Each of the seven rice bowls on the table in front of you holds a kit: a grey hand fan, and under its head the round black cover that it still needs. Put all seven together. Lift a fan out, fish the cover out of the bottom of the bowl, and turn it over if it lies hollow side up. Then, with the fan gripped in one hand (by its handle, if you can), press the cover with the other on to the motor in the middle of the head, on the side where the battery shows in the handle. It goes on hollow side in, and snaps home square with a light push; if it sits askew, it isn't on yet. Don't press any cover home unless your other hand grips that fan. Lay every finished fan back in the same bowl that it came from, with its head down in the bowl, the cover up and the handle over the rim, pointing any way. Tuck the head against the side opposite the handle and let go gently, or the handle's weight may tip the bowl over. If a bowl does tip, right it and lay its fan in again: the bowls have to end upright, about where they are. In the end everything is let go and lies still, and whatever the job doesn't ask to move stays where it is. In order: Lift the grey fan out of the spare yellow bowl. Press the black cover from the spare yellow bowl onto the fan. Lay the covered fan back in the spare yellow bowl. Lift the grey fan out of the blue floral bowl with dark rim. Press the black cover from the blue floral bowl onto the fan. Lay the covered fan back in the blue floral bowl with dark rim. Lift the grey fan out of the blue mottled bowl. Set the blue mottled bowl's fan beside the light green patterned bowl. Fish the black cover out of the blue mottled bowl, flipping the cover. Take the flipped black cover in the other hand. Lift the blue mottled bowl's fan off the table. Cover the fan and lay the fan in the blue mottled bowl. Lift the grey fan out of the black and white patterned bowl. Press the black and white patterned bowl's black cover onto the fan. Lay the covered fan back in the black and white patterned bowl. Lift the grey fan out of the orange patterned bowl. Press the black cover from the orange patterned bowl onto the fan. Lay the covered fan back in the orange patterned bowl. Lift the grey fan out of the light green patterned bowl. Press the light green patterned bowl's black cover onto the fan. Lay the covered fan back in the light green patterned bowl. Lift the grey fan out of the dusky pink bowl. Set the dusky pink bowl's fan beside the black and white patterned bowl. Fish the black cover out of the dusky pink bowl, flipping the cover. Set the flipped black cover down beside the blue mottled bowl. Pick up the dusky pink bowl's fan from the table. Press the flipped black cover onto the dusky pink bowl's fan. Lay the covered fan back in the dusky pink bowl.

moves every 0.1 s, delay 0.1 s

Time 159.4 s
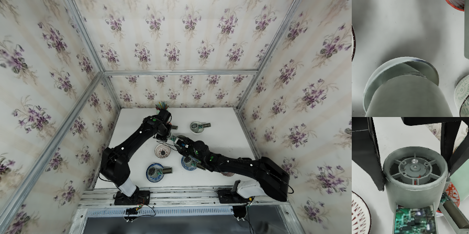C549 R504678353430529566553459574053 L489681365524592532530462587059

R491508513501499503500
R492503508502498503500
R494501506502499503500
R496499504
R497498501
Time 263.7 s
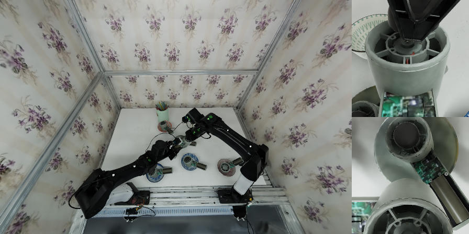C549 R524674356475594522581508558031 L509684348571539559557518420036

L499505498
R499502503 L499505499
R497504506 L498504499
R497505505 L499504499
R497507505 L499503499
R498510503
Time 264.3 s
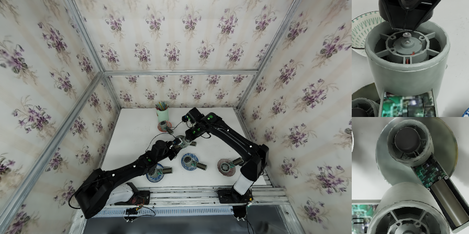C549 R523673356473594523581508558031 L509684348571540559557518420036

R499511503
R499512502
R499514502
R499517502498501498490
R500519501498501497490
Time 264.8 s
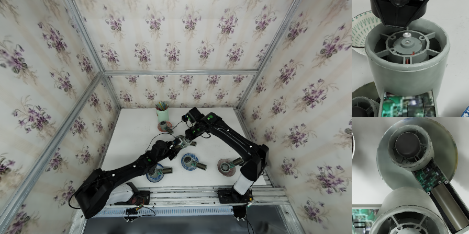C549 R523672357473593524581509558031 L509685348570540558557517420036

R499525501497500497490
R499530500497500497490
R498533500497500497490
R498533500497500497490
R497529502
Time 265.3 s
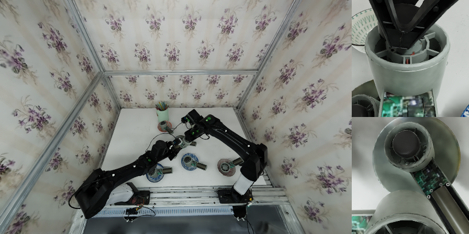C549 R522677357473593524581508558031 L508685348570541559557517420036

R496526503 L502496500
R497523503 L503493500502501497490
R499520503 L504491500503502497490
R500518504 L505491501503502497490
R501518503498501498490 L504492500503502497490
